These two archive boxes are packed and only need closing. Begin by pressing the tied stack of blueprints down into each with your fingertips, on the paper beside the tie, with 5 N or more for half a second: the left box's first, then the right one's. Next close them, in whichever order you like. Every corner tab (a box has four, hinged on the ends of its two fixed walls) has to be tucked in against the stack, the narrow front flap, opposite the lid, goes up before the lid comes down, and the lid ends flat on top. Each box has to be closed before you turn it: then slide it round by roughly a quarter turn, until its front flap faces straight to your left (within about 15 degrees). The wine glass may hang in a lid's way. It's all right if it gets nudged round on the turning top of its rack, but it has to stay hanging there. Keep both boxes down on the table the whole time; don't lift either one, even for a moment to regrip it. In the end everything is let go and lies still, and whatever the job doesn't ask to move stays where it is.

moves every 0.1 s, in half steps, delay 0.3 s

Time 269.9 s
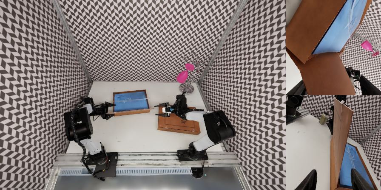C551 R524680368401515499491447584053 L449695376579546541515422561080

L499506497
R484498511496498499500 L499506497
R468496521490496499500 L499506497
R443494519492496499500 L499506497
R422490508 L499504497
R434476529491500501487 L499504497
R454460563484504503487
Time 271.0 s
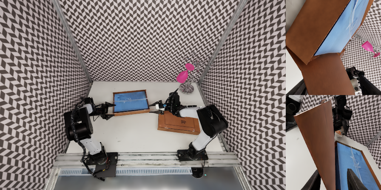C551 R513679370401514492486455588041 L449695376578547540515422561080

R491490560444504498493 L452474499519512525489
R491492552443504500495 L469478498525520533483
R491492546441504500500 L470480503525522538489
R493496542441502500500 L468480508529522541484
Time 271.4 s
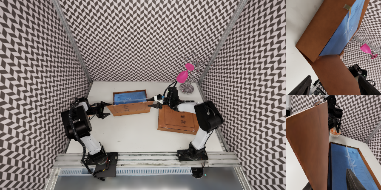C551 R510675381401512494490470595036 L440693377575549543517421559073

R490494543443502500500 L465482512530522544489
R491496546444504496500 L470488513530524544489
R491500546443504494500 L473488518530526544494
R491502546444506490500 L477490524530528544494
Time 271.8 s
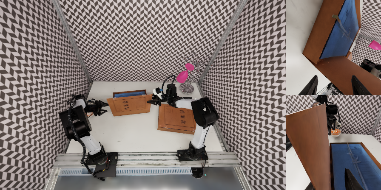C551 R509675387401511493492494600033 L436691378571556543535419548055

R491508547443506488500 L481494525531530542500
R491516546442508485500 L484500529529530541495
R491524546442508483500 L487506532528532543500
R493532546441510481500 L488508538528532543495
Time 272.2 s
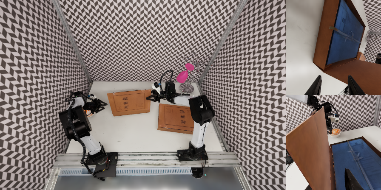C551 R508675393401511492495520598033 L430690381563564544556423532043

R495538549444512477500 L486506542530534544500
R494544551445514474500 L484504543529534545495
R495548549447516470500 L483504545529534545500
R496554545447516468500 L483504545527534545495
